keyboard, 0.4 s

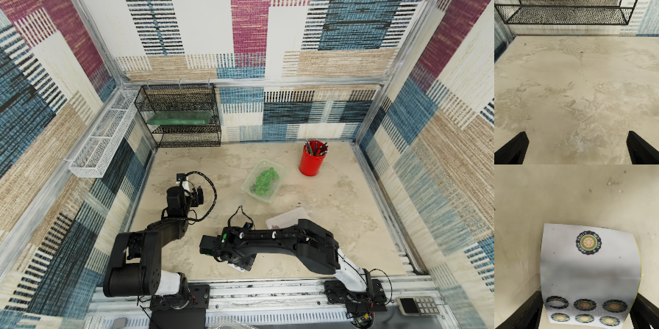R -44 855 238, 9 98 17, 91 -1 -42, 79. L -265 774 490, -6 45 89, 100 0 7, 90. Camera 879, -1 78 63, 100 2 0

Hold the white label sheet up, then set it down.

R> d1 z11
